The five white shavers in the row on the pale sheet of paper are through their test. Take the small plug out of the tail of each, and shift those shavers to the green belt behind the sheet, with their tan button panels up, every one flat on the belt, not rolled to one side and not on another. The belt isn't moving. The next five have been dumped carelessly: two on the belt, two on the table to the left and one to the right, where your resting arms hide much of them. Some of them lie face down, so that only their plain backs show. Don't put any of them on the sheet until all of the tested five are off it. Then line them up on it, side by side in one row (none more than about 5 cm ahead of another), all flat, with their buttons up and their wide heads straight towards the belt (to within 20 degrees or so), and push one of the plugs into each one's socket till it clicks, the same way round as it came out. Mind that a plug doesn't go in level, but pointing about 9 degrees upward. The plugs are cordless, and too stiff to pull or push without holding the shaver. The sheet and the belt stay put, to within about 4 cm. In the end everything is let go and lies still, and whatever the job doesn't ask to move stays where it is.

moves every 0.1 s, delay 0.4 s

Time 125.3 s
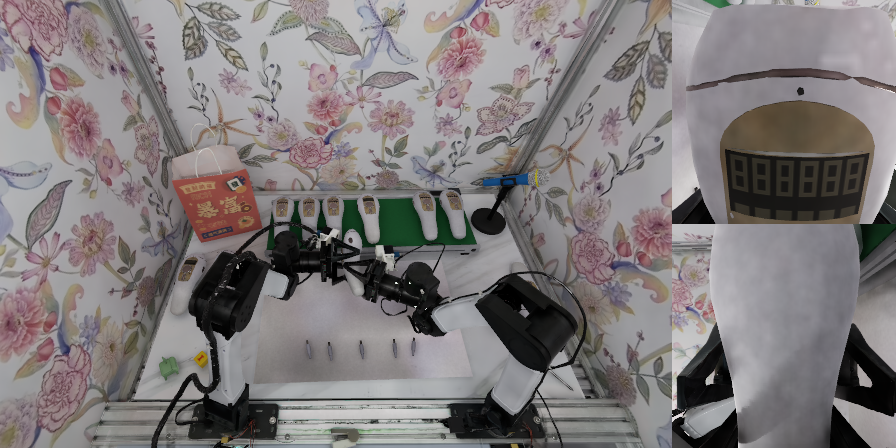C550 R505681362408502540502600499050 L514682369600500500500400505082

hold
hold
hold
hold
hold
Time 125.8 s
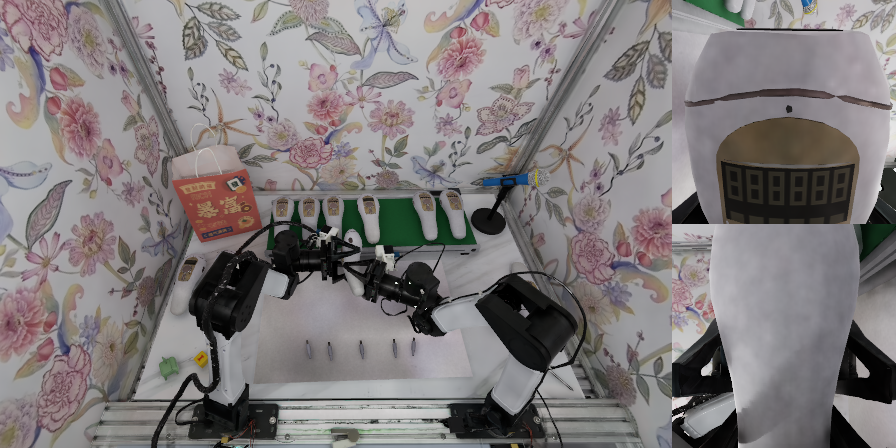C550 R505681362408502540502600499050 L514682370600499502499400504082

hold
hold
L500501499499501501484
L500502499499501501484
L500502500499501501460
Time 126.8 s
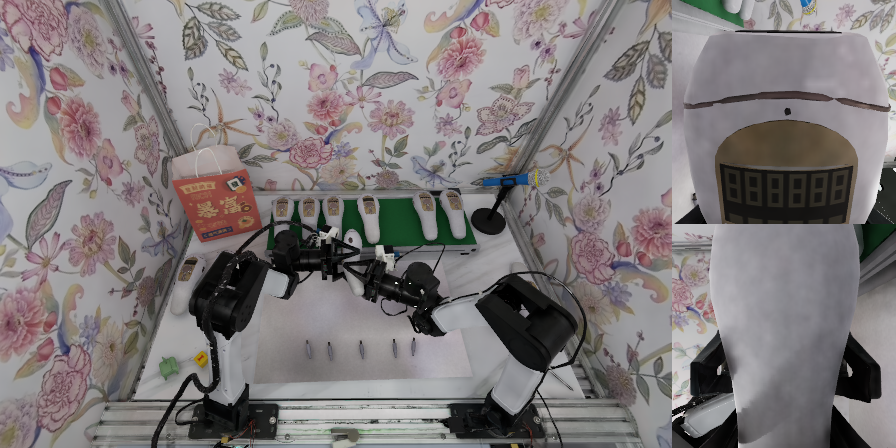C550 R505680362408502540502600499050 L514681370600499502499400504066

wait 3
R500500500500500500533
R500500500500500500533
R500500500500500499523
L500497499
R507503496 L493497499501500501490
R514504492 L486498499
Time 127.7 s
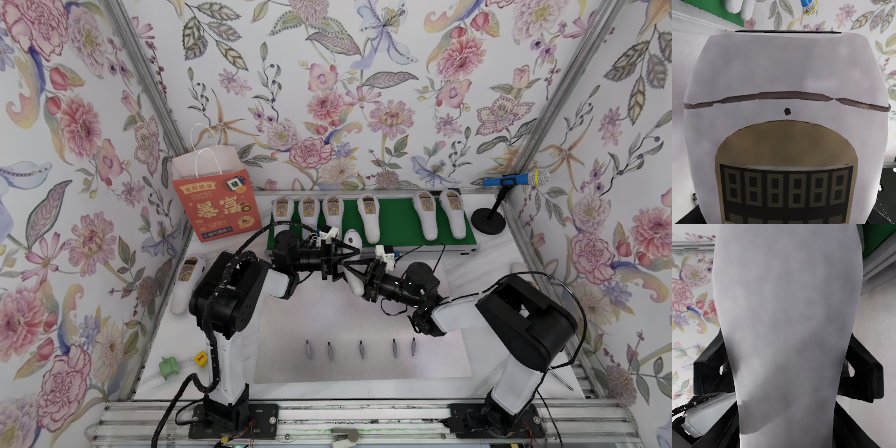C550 R505680362408502540502600499070 L514682371600499502499400505066

R523507483499500496500 L478501497501500506490
R529510478500500494500 L471501496502499510490
R520511479503502489500 L471503494502499517490
R508517480504502484500 L475506490501500521490
R494528483504504478492 L479512488499500525490
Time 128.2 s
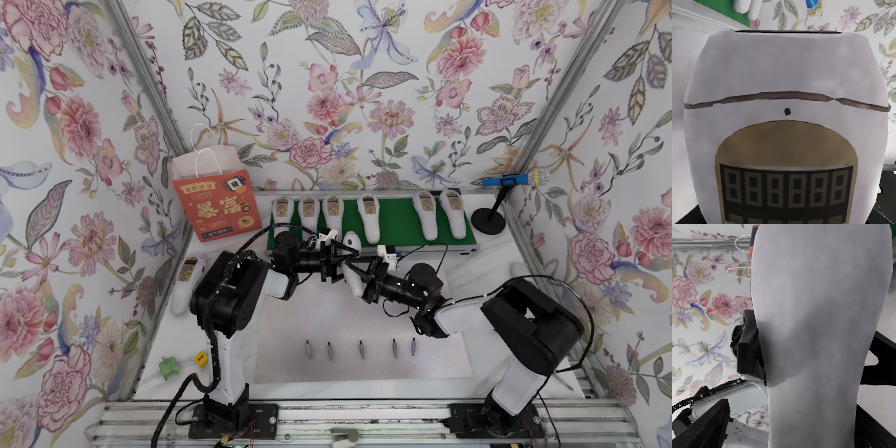C550 R507679359408501539501600500082 L513684371600501502501400507066

R487538484504505473492 L479517488498499527490
R486544487504507469491 L475520487497498529490
R488543491505509468500 L474518485497498529490
R488536494508510469494 L474515486497498529490
R489531495509510470500 L475510486498498528490
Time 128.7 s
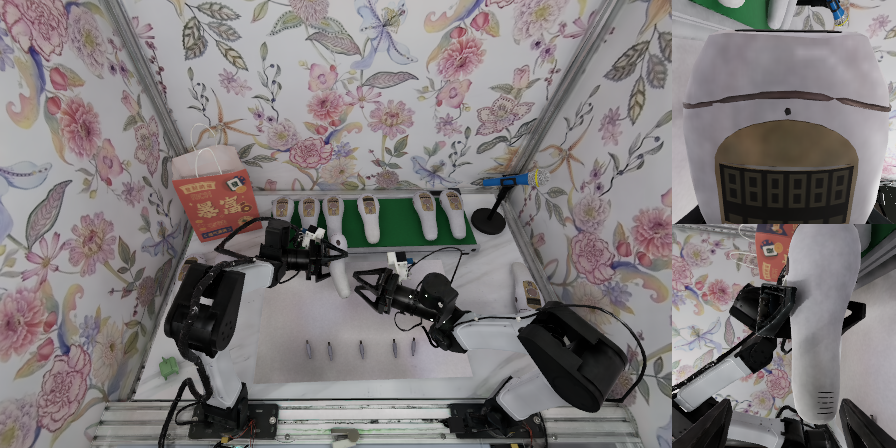C550 R510677349408507539511599510076 L504687371597522507522403505066

R490530496510511469494 L475507488498498527490
R491530496510511469500 L476506489499498527490
R491532496510511469493 L477505489499498527490
R493537496509511468495 L478505489499498527490
R494540496509512466494 L478504489499497526490
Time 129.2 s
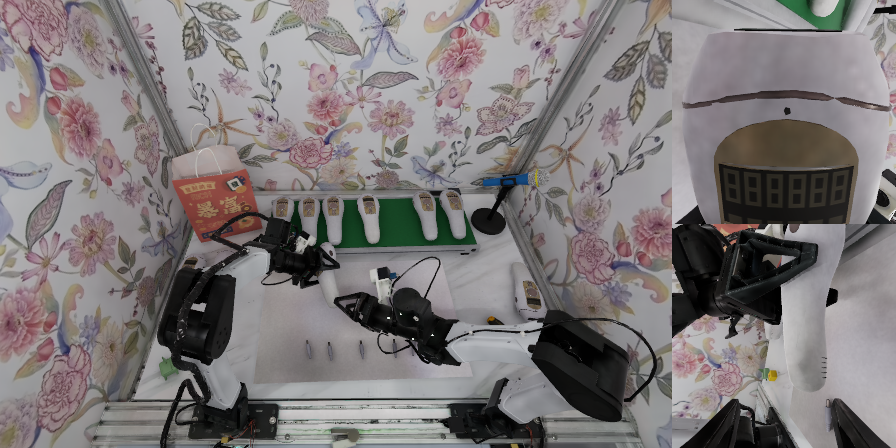C550 R502687341414529543539590518067 L497696369584553509553416510066

R495538496510512466500 L476503491499497526490
R495535495511511467494 L475503492499496527490
R497535495511511467495 L475502493499496527490
R499535495511511466493 L475503493499496527490
R500534494511511466500 L474506492498494528490
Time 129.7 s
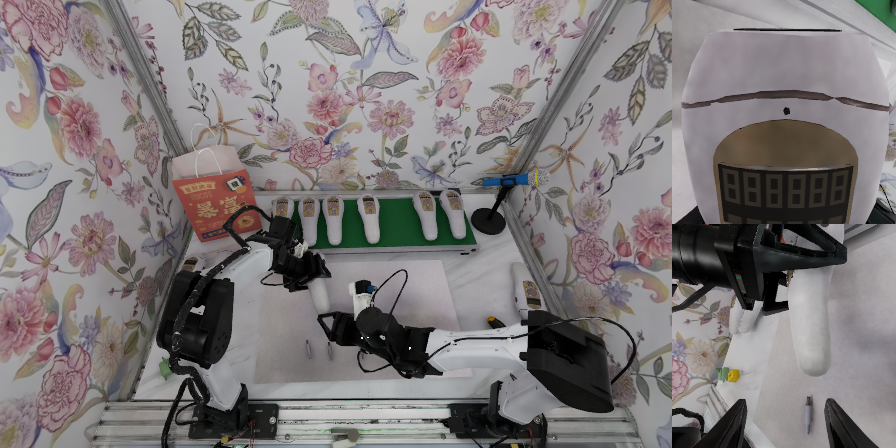C550 R492693334430547554567569527056 L487704367558581511580441515066

R501533494512511466494 L473508492497494528490
R503533493512511466500 L472510491496493529490
R506533494512511467494 L474515492496493525490
R510530497511510469500 L476517492496493521490
R514525500510510474500 L480515492496494517490
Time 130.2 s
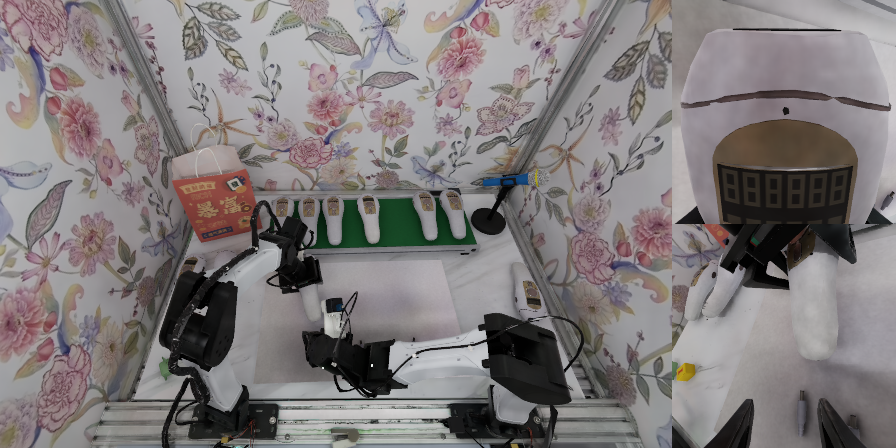C550 R483700327449558564586542531046 L480708366528595513594470516066

R518521503508509478500 L484514492496495512490
R519517505507508483500 L488514491496497509490
R518515505506507485500 L490513491497497506490
R516514504506506487500 L491513491497498505490
R513514504505505488500 L492512491497498505490
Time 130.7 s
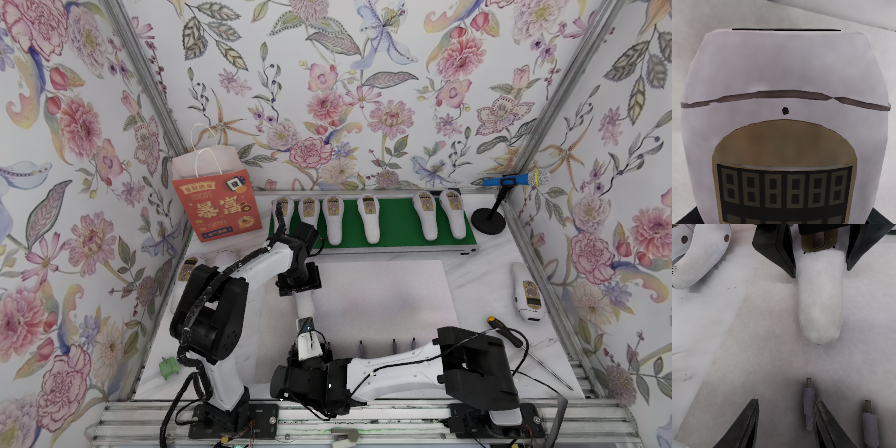C550 R476707322468562572594514530039 L475713365505599514598492521066

R513514503505505489500 L493509492497498505490
R514513504504505490500 L493511492497498505490
R514512505504505491500 L493513492496498504490
R514512505504504491500 L493513492496498504490
R513512505504504491500 L493511492496498504490
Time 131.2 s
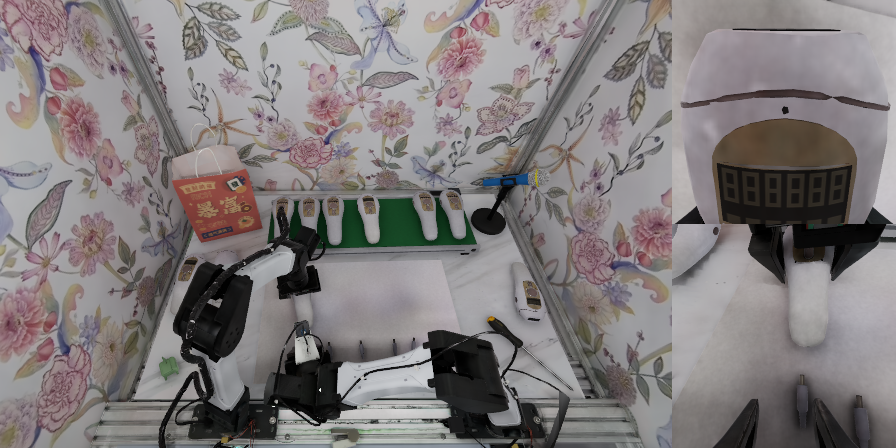C550 R477708322475562574596506527039 L474717365502599513598495522066

R512510504504503492500 L493510491496498504490
R510507503503502494500 L493509491496498504490
R506502502502502497500 L493508491496498504490
R503500501 L493508491496498504490
L493507491496498504490
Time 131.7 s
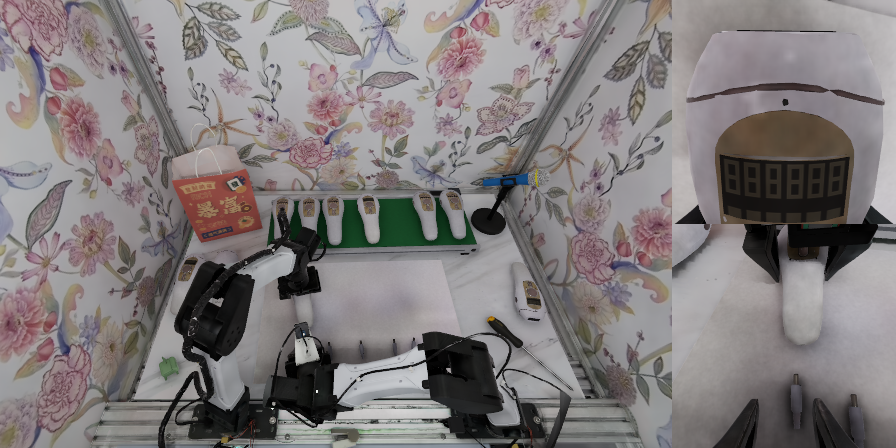C550 R478711322479561576597501525039 L474718365501599514598496522066

L494506491496498504490
L495504492497499503490
L495503492497500502490
L495503492496500502490
L496503492496500502490
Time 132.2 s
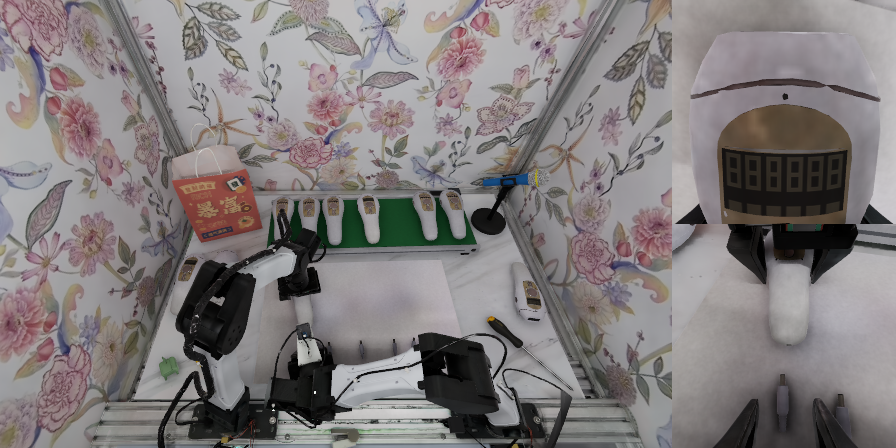C550 R481711323484560578597497523039 L473719365500599514597497523066

L496503493497500502490
R498504500 L501499501500500499490
R498507501 L504496508503500498490
R497507501 L505495509504500497490
R496510502 L507494510504501497490
R496511503 L507493511504501497490
R496512503 L507492512505501497490
R497511502 L506494510504500497490
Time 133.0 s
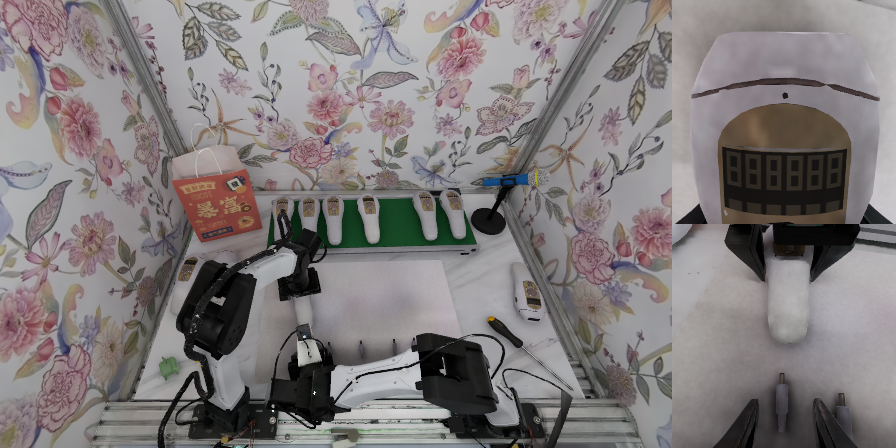C550 R481713323484560578597496523039 L473719365499599514597498524066

R499511502 L505495507503500498490
R500509501 L504496506502501498490
R501509501 L503498504501500498490
R503510501 L502499502500500499490
R503510501 L502500500
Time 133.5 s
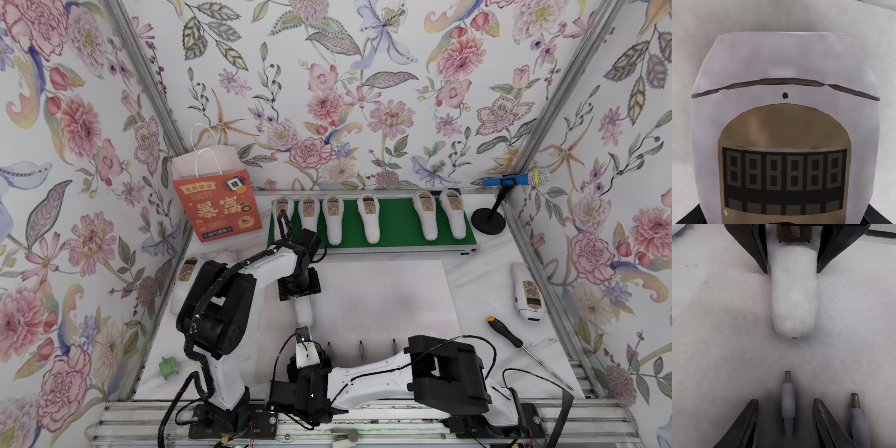C550 R479716323484560578597497523039 L473719365499599514597498524066

R504509501 L502500501
R505508501 L502500501
R505507501 L502499501
R505507501 L502500501
R505507501 L502500501
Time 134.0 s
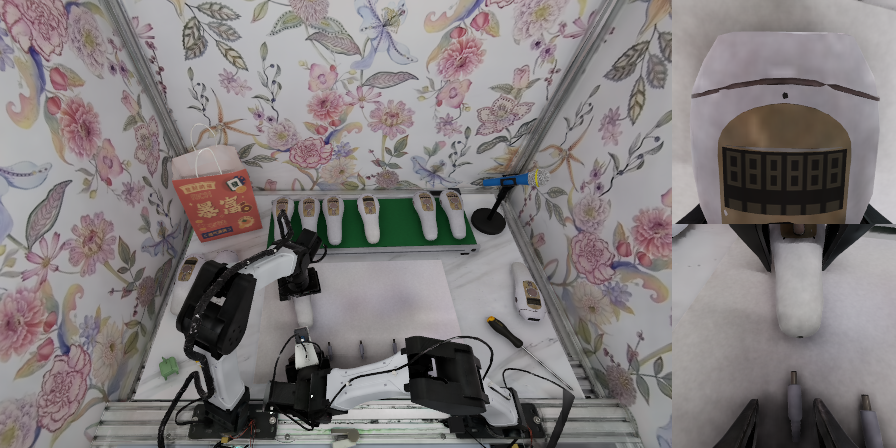C550 R478717323482560578597499523039 L473719365499599514597498524066

R504505501 L502500501
R502503501 L502500501
hold
hold
hold
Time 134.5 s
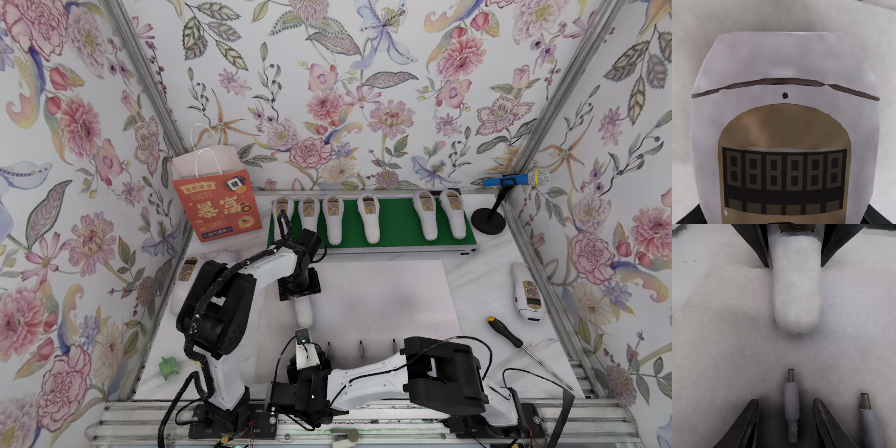C550 R479719323483560578597498523039 L473719365499599514597498524066

hold
hold
hold
hold
hold
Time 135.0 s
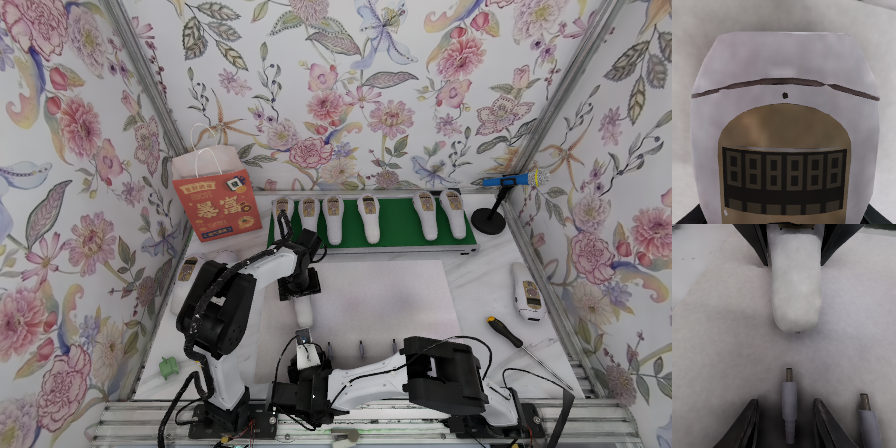C550 R479719323483560578597497524039 L473719365499599514597498524066

R500500499499500500484
R500500499499500500484
R500500499499500500492
hold
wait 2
R500499500500501500476
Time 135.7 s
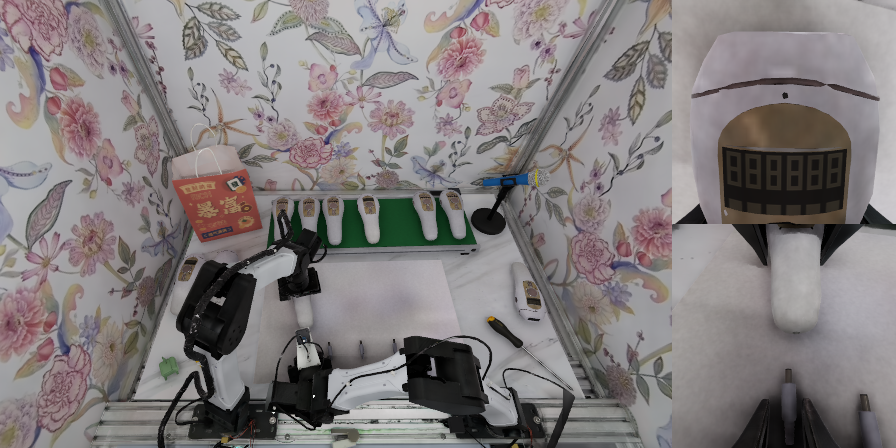C550 R479719324483560578597497524024 L473719365499599514597498524066

R500499500500501500476
R500499500500501500491
R499499500500500500491
R499499500500500500491
hold
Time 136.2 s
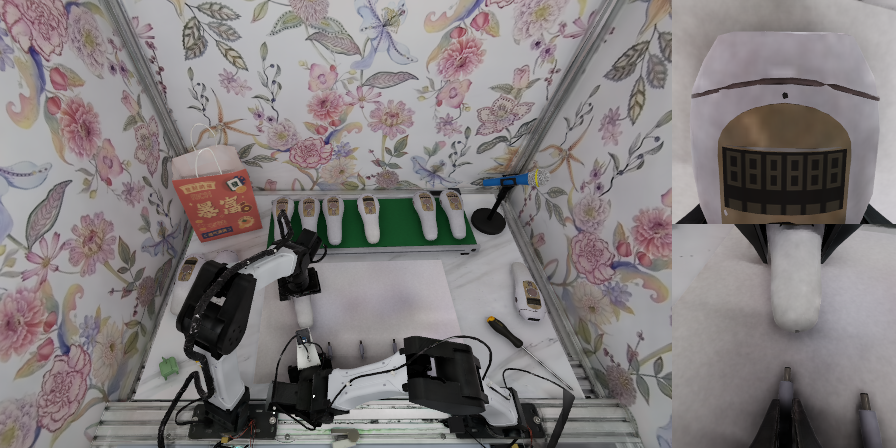C550 R480720323483561578597497524010 L473719365499599514597498524066

R499496501
R499494501
R498493506504501502491
R497493510507502503491
R497492511507502503491
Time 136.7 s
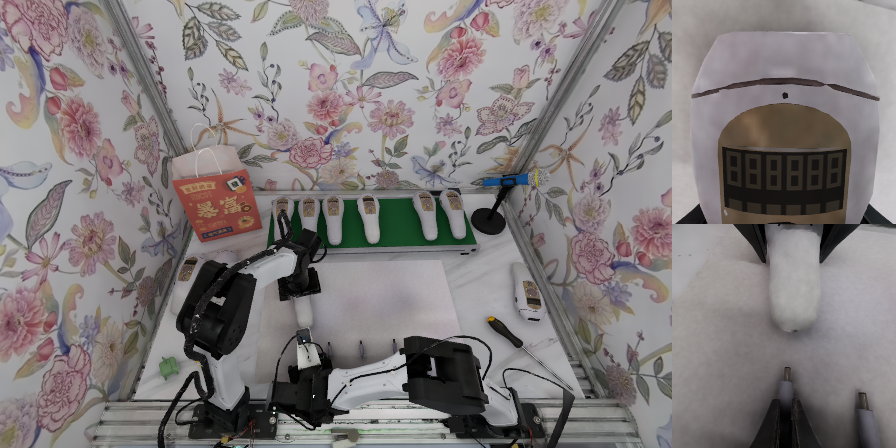C550 R480720323484561578597496524009 L473719365499599514597498524066

R497493513509502503491
R497495513510502503491
R498497514511502503491
R499498513511502502491
R501498512510502501491
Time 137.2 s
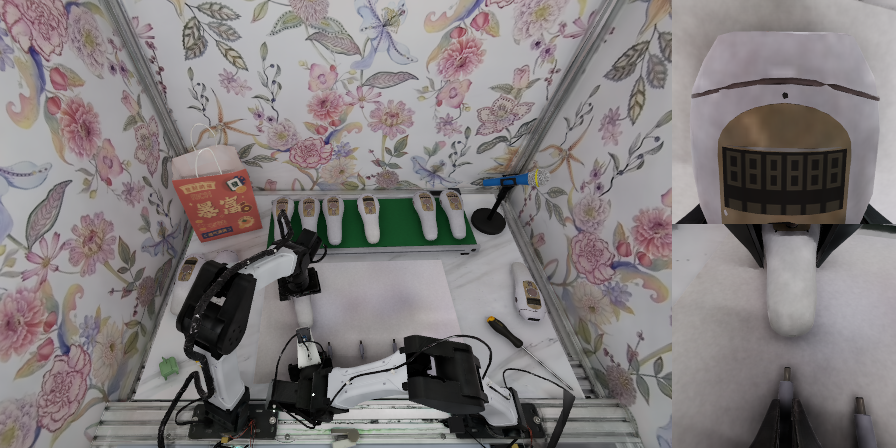C550 R480719325484560579597497522009 L473719365499599514597498524066

R501498512509501501491
R502498510507501500491
R503498508506501500491
R502498506505501500491
R502499505505501500491
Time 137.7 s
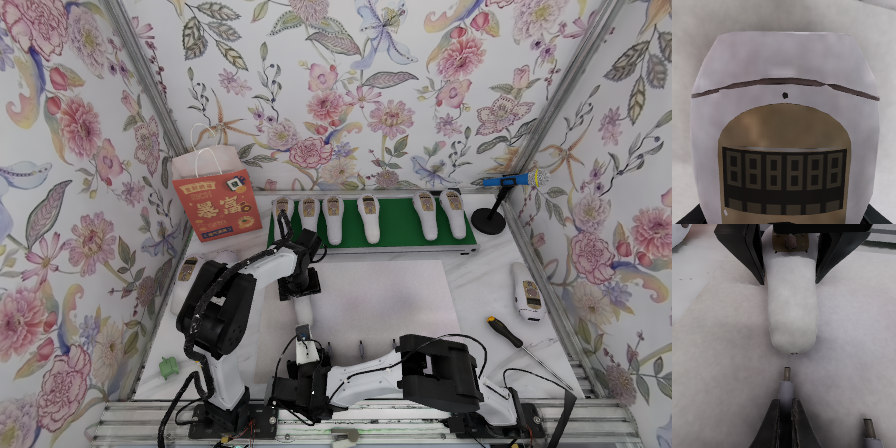C550 R479718328484553583598498521009 L473719365499599514597498524066

R503499504504501500491
R503500504504501500491
R503500503504501500491
R502500502
hold
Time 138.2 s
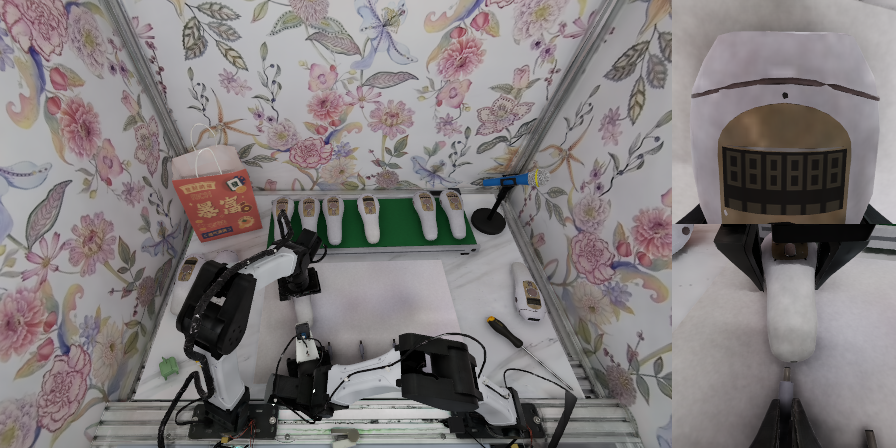C550 R478718329483552584598498521009 L473719365499599514597498524066

hold
hold
hold
hold
R500501500499499499491
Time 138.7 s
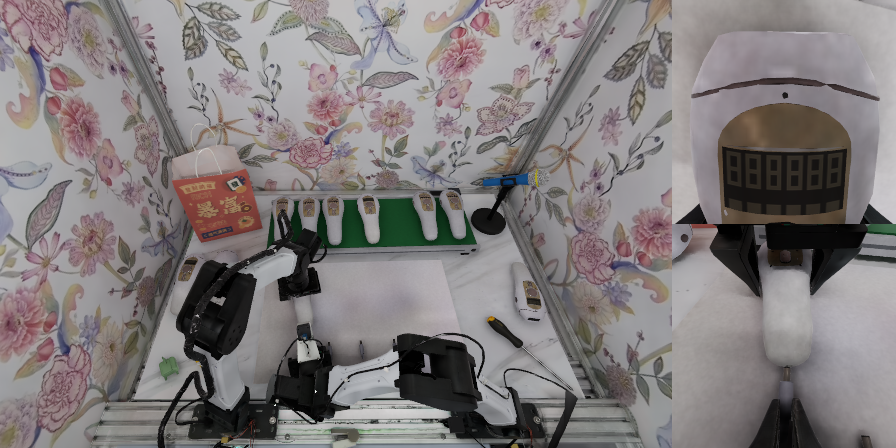C550 R479718330484548586598497520009 L473719365499599514597498524066

R500502500
R500502500498499500491
hold
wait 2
R498500500
R498500500
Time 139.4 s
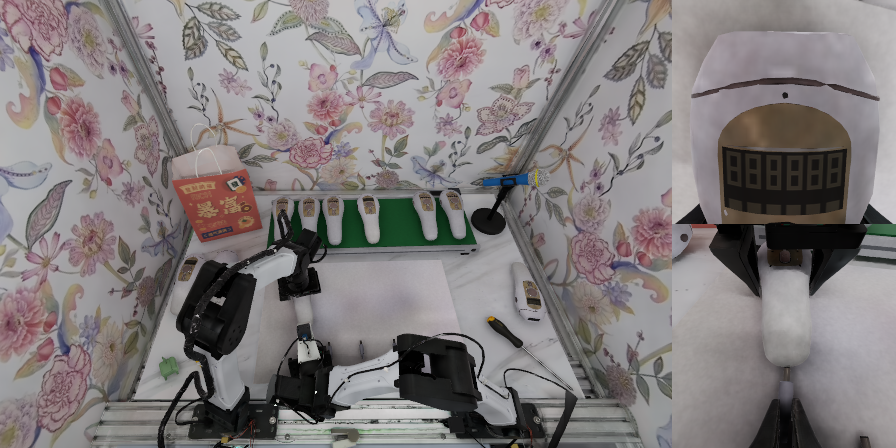C550 R480718331484548586598496520009 L473719365499599514597498524066

hold
R499500500
R499499501499500500491
R500499501
R500498502
R500498503500501500491
R500498503
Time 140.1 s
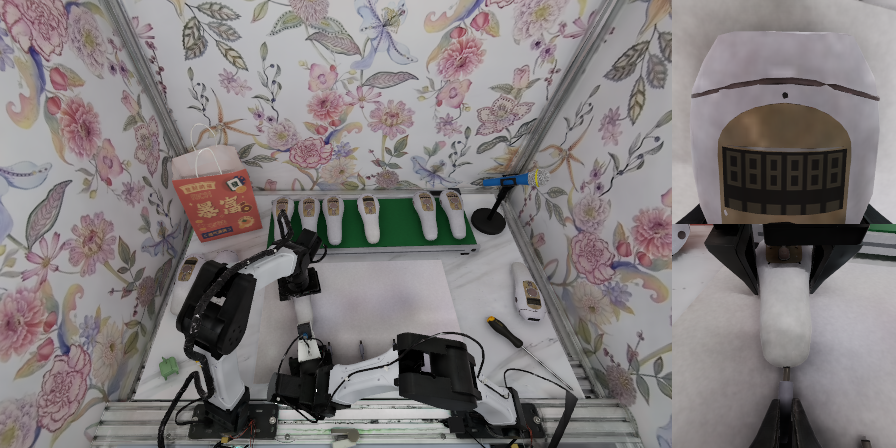C550 R480719331484549586598496520009 L473719365499599514597498524066

R500497503
R500497503
R500497503
R500497503
R500497503
R500498503
R500498502
R500497502
R499497502
R499497502
R499497502
R499497502
R499497502
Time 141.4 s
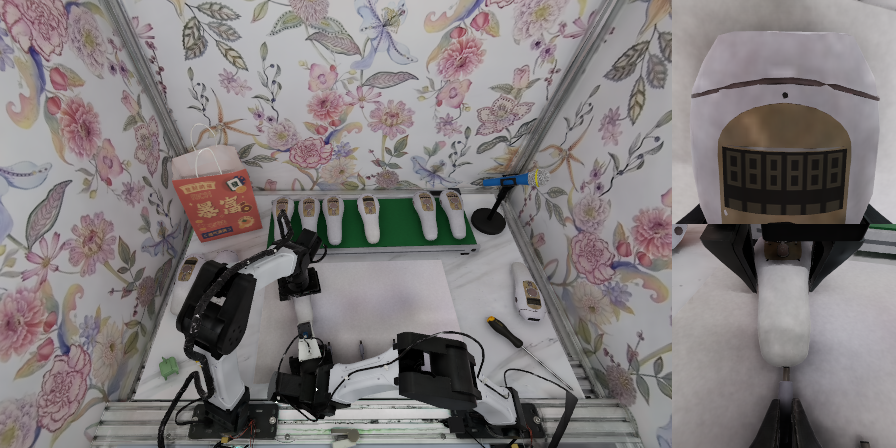C550 R480719331485550585598496520009 L473719365499599514597498524066

R499497502
R499496502501501502491
R499496502
R499496503502502502491
R499495502502502502491
R499495502502501502491
R498495502502501503491
R498495502502501503491
R498495502503501503491
R498494502503501503491
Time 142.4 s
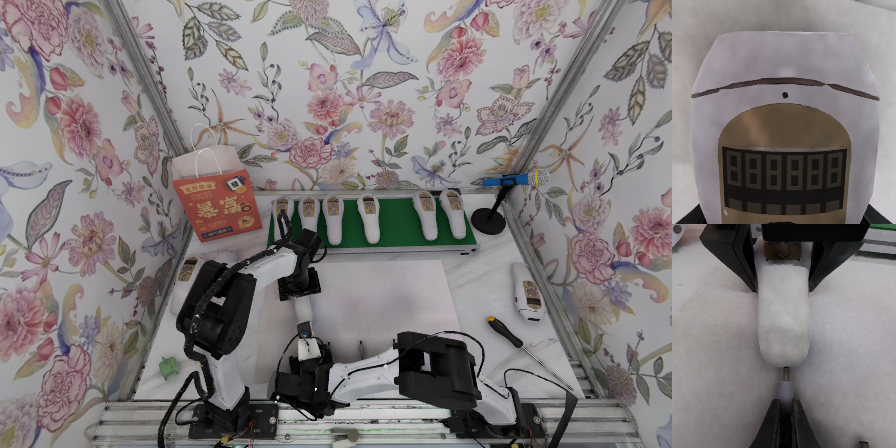C550 R480719331485550585598495520009 L473719365499599514597497524066

R498494502503501503491
R498495502503501503491
R498495502503501503491
R499495501502501502491
R500498499
R501498499
R500498498
R500498499
R500498499
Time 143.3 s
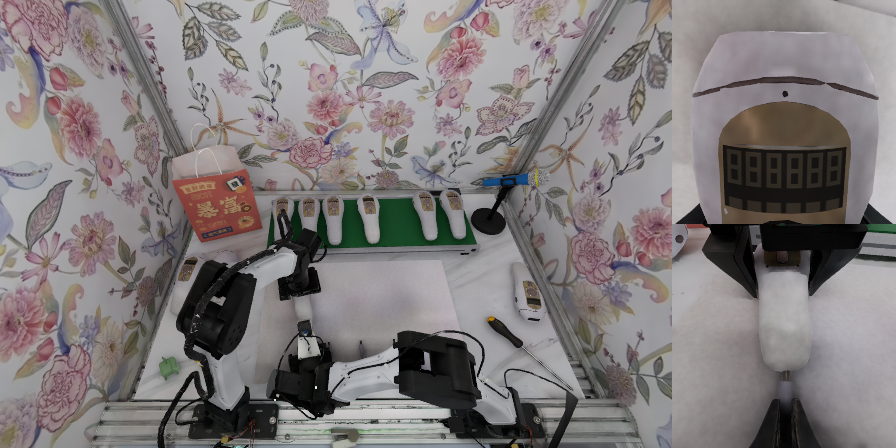C550 R479718332485549586598498519009 L473719366499599515597497524066

R501498499
R501498499
R501499499
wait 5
R503502510501502499492 L500503489495501500490
R506504521501504498492 L500506479490502500490
R507501527503506500492 L500509470486502500490
R509497533505508501492 L500512462483503500490
R508493536506510503492 L499514454479504500490
R508487540508511505492 L498517444475504501490
R508483543509512507492 L498518439473505501490
R508480545510513508492 L497519434470505501490
R508480545510513508492 L497519434470505501490
R508480543509513508492 L496519433470505501490
R508480542509513508492 L496519431470504501490
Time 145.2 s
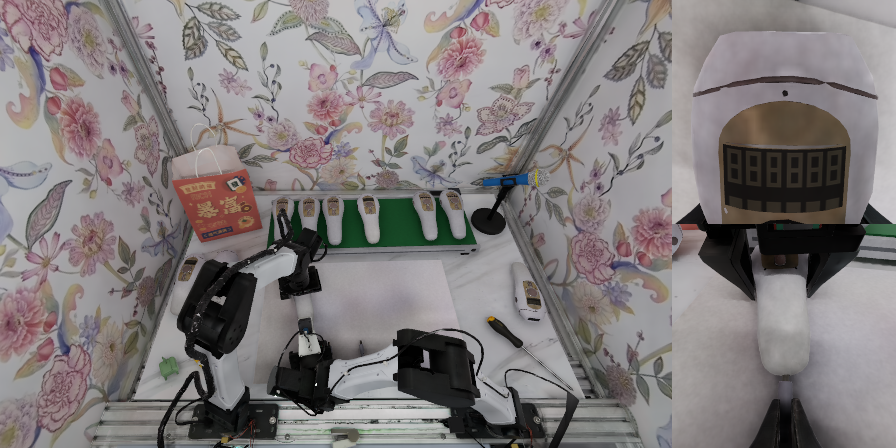C550 R480718334486548586598497518009 L474719367499599516597497525066

R507480541509513508491 L496519431470504501490
R506489530506510505491 L497514445476503501490
R506496522503507503491 L497510456481503500490
R506497520503506502491 L497510457481502500490
R505499514502505502491 L497509463484502500490
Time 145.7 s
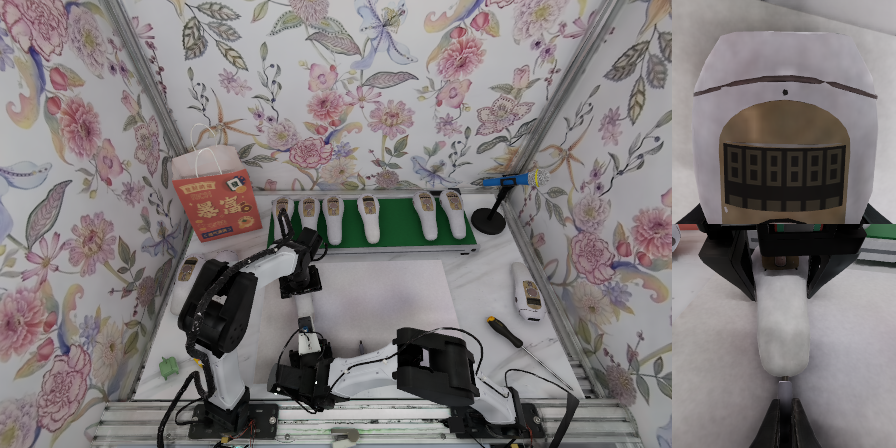C550 R480718335486548587598496518009 L474719367500599517597496524066

R504501510501503501491 L497507469487501500490
R503502506500502500491 L497505474489501500490
R502503504 L498504478491501500490
R501502502500501500491 L498503481492501500490
R500502500 L498502483493501500490
R499501498499500501492 L498501486495500500490
R498500496 L498500489496500500490
R497500495499499501492 L498500492497500500490
R497499495 L498499493
R497499496 L498499493
R498499496 L499499493
R498500496 L499499493
R497500496 L499499493
R498500496 L499499493
R498500497 L499499493
R498500497 L499500493
R498500497 L499499493
R498500497 L499499493
R498500498 L498500494
R498500498 L498500494
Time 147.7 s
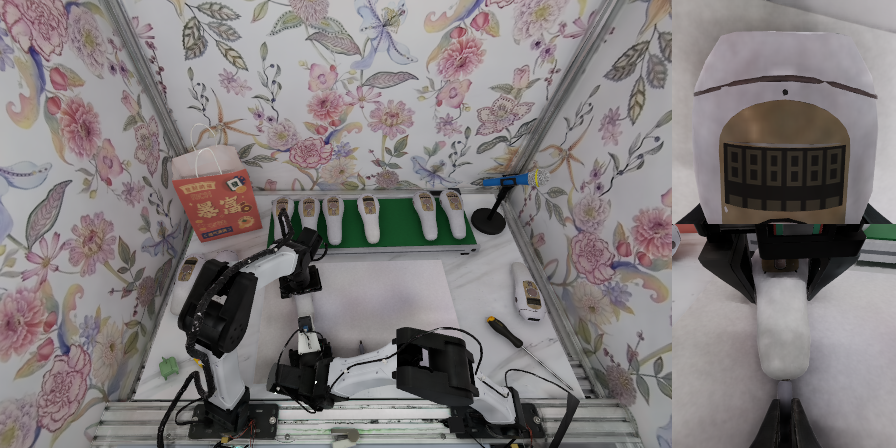C550 R480718335487548587598497517009 L474719367500599516597496523066

R498500498 L499500494
R502508499498499498508 L502495501501500499490
R506516501496499495500 L505491509504500498490
R508521501495499494521 L505488512506500497490
R509526501494499492521 L506486514507500497490
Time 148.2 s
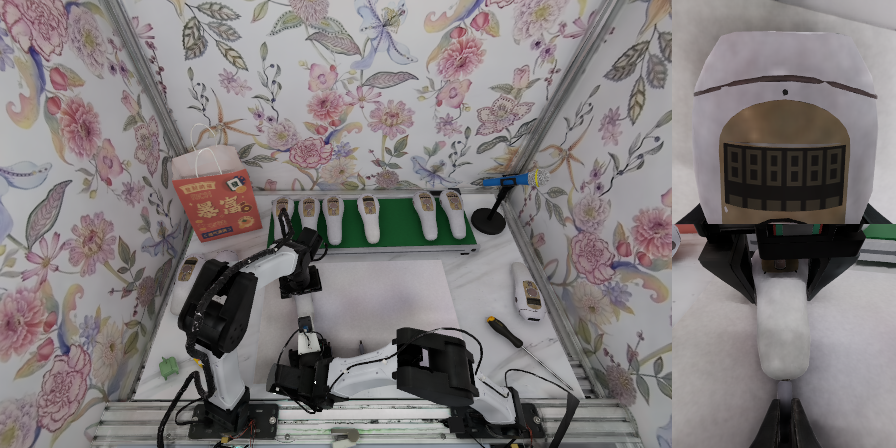C550 R480718335487548587599497517009 L474719367500599516597497523066

R507523500494498493513 L506488512506500497490
R506519500495498494500 L505490510505500498490
R506513497495498495500 L504491509504500498490
R506507494496498495500 L503492507503500498490
R506494489496498496500 L499493507503505499490
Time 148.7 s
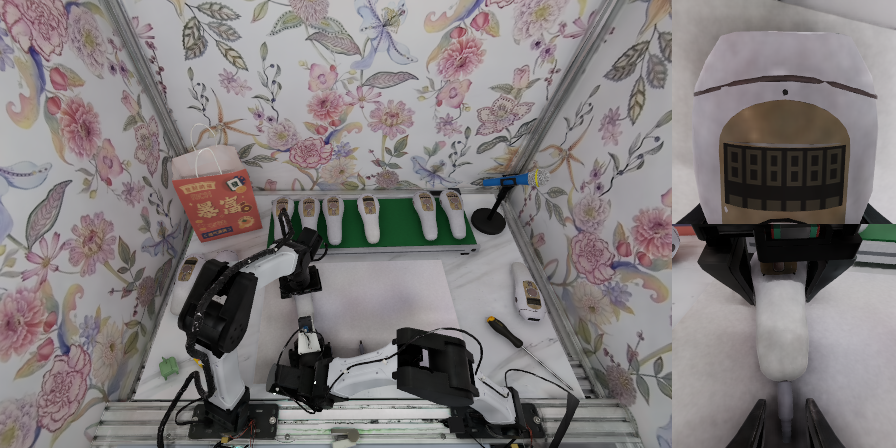C550 R480718335487547587599497516029 L474719367500599516597497523066

R507480485496498497500 L496494505503509499490
R506477487496499498500 L495494505503511499490
R512472498494500498500 L491494504502514499490
R519475509493500497500 L488495503502516498490
R520489510492499495500 L490495503502513498490
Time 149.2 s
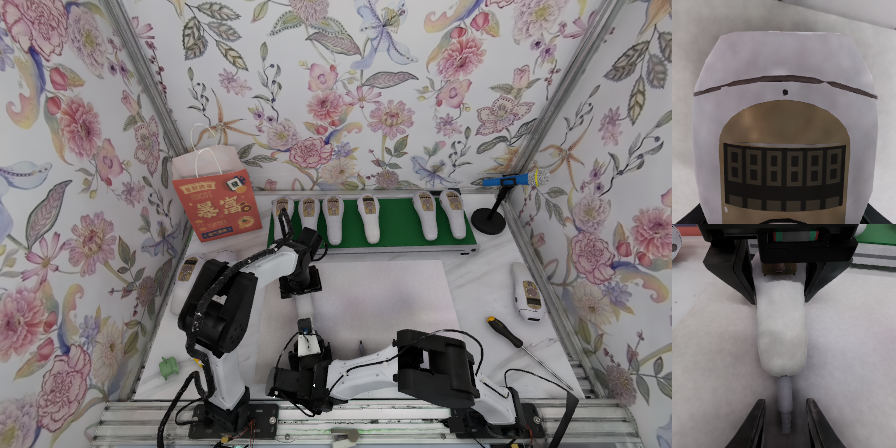C550 R480716333487547588599496516029 L474719367500599516598497522066

R523499522491499495508 L492495503502509499490
R527511529489498493508 L495496502502505500490
R529518536487496492505 L495496502502504501490
R519519525487495494500 L495496502502503501490
R514515524487493497506 L495496502502503501516
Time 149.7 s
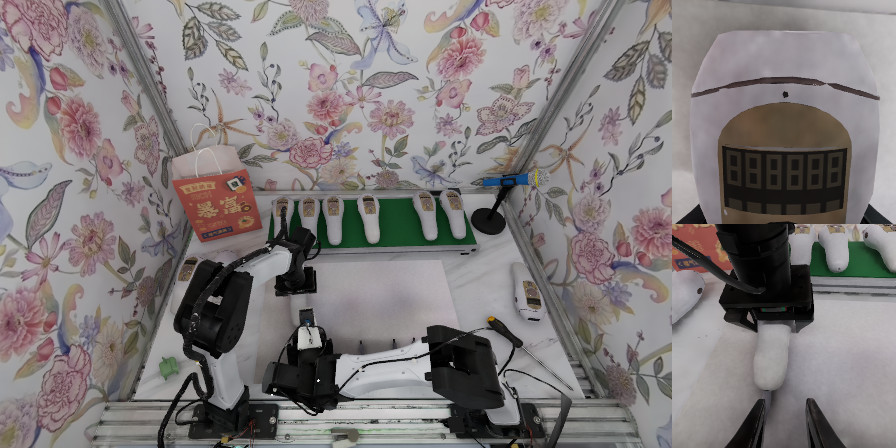C550 R481698333485544588599504515031 L472719367503599514600495508066

R512514524486492498506 L495496501502503501516
R516515529485492498500 L495497501502503501514
R513515525487493498500 L497494504503502500500
R513515525487492499506 L500492506504501500500
R512516524486491499506 L501492505503500500500
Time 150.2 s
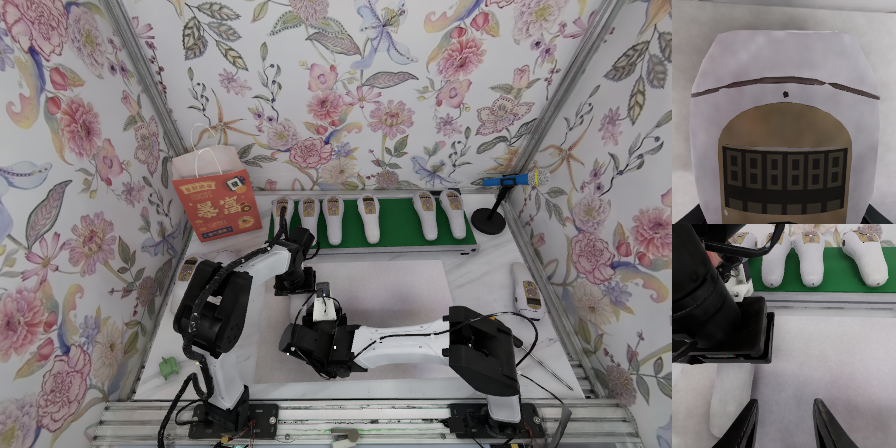C550 R490696346490549587599502510041 L471719367504599514600495506073

R514516529485491500500 L501493505503499499500
R511515523487492500500 L501493505503499499500
R509513523488491501506 L501490505503499500500
R507510524488490502506 L501489504
R508506530487490504500 L500489503
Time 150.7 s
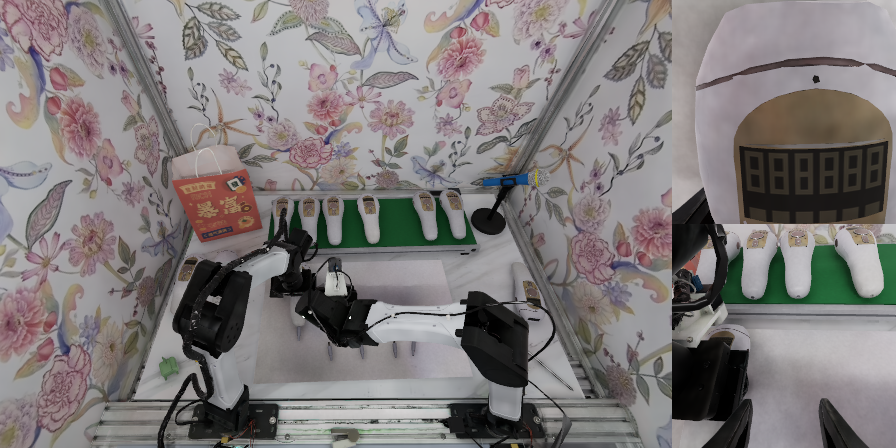C550 R497694360491555583600504508049 L470720366503599512600496504080

R505504525489491504500 L500491502
R504501526489491505506 L500484501
R503503525488489504506 L500477501
R506504529487489504500 L500470501
R506509523488490503500 L500475500
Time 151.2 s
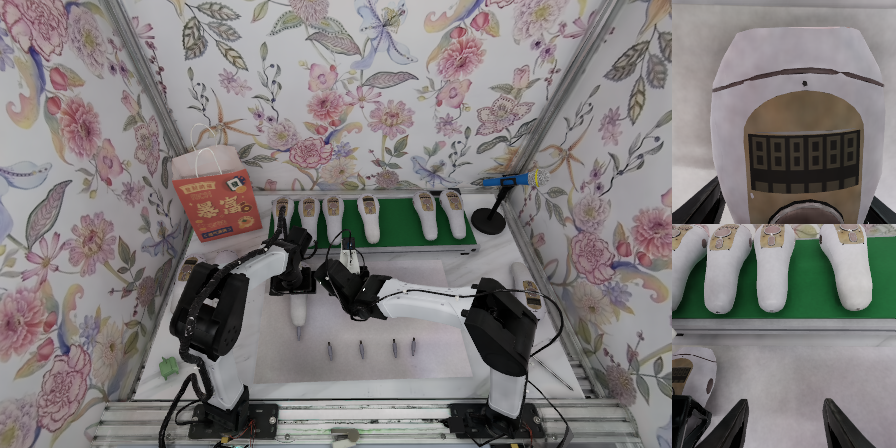C550 R506695373493561579600504505054 L470718367504599515600496504080

R507515523487490502506 L499472497
R506520523485489501505 L498468496497500501500
R506520529485489501500 L498461496
R505523523486490501500 L498467496
R507526522485490501506 L501472492498500501500
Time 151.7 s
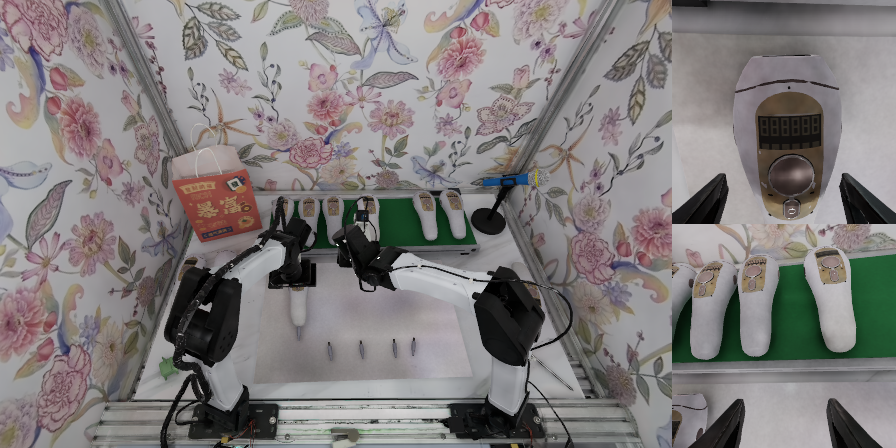C550 R512688387491563577599511503061 L471709368504598517600495504080

R506526522484489501506 L503477488498500502500
R507523528484489502500 L507475489499500501500
R506524522486490502500 L507479491
R507524521486490502505 L517486488503500501494
R506526522485489502505 L525495484506500501494
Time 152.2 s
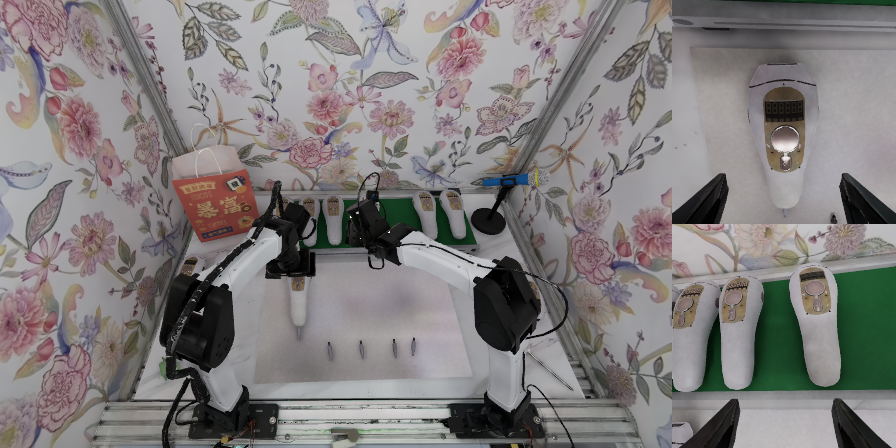C550 R518685399489568573599513502069 L471697368504598517600495504080

R506524526485489503500 L531501482507501501500
R507525521485489503500 L533507482509500500494
R505527513486490503500 L534510486511499499494
R500528506486489503500 L537512487513498499500
R494528501488489503500 L527508495511497499500
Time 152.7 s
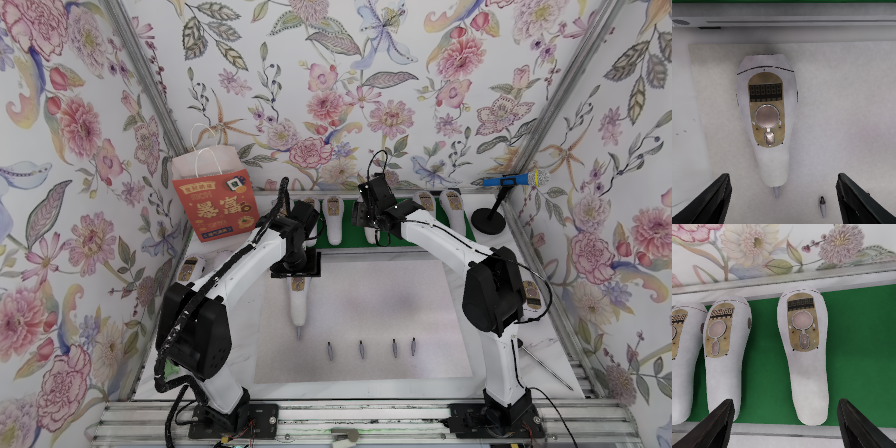C550 R523682413488571569599515501075 L477690363505598521600495500075

R492529497489489503500 L528507497512497498494
R493529495490490502500 L530507496513497498494
R493528496491491503500 L536510490514498498500
R493527497492491503500 L529507493511498498500
R493526498492491503500 L528506496512497498494
